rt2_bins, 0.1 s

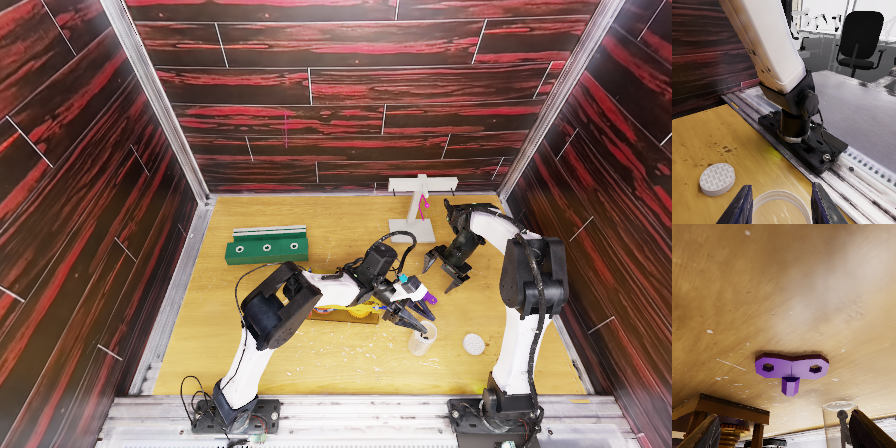R 333 -226 66, -24 35 -91, -77 -64 -4, 80. L 169 -147 153, -65 -76 -9, -76 65 5, 33. Camera -124 62 885, 63 0 -77, 0 -100 -1

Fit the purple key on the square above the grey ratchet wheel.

0 128 128 128 127 128 128 38 128 128 130 128 129 128 162
